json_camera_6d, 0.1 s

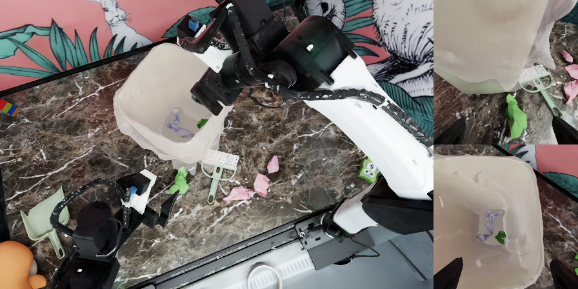R -12 -134 507, -49 -9 87, 54 -81 22, 96. L -142 99 617, 47 -57 67, 85 50 -17, 92. Camera 750, 0 -28 -96
{"right": {"position": [-0.012, -0.134, 0.507], "rotation": [-0.685, -0.578, -0.443, 0.540, -0.811, 0.225], "gripper": 0.096}, "left": {"position": [-0.142, 0.099, 0.617], "rotation": [0.244, -0.648, -0.722, 0.847, 0.504, -0.166], "gripper": 0.092}}

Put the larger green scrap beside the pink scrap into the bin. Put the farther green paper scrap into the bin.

{"right": {"position": [0.032, -0.138, 0.503], "rotation": [-0.717, -0.550, -0.429, 0.495, -0.834, 0.243], "gripper": 0.098}, "left": {"position": [-0.135, 0.103, 0.633], "rotation": [0.186, -0.584, -0.791, 0.869, 0.473, -0.145], "gripper": 0.092}}
